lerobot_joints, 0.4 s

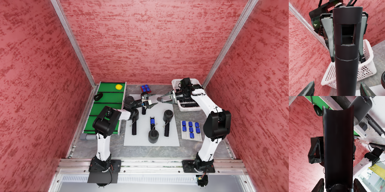R joints 10 109 97 -58 -67 70, 373 -79 247, -2 93 -37, -73 -27 -62, 35. L joints -25 116 58 72 51 30, 389 -24 228, 23 -96 15, -71 -27 -65, 57. Camera -119 57 893, 63 0 -78, 0 -100 1
{"right_j1.pos": 10.1, "right_j2.pos": 108.5, "right_j3.pos": 97.0, "right_j4.pos": -57.8, "right_j5.pos": -67.2, "right_j6.pos": 70.3, "right_grip.pos": 38, "left_j1.pos": -24.8, "left_j2.pos": 115.7, "left_j3.pos": 58.3, "left_j4.pos": 71.5, "left_j5.pos": 50.5, "left_j6.pos": 30.1, "left_grip.pos": 62}

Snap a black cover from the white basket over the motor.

{"right_j1.pos": 10.1, "right_j2.pos": 108.9, "right_j3.pos": 97.1, "right_j4.pos": -57.7, "right_j5.pos": -66.9, "right_j6.pos": 70.5, "right_grip.pos": 0, "left_j1.pos": -28.2, "left_j2.pos": 119.2, "left_j3.pos": 62.7, "left_j4.pos": 68.9, "left_j5.pos": 47.4, "left_j6.pos": 30.5, "left_grip.pos": 62}
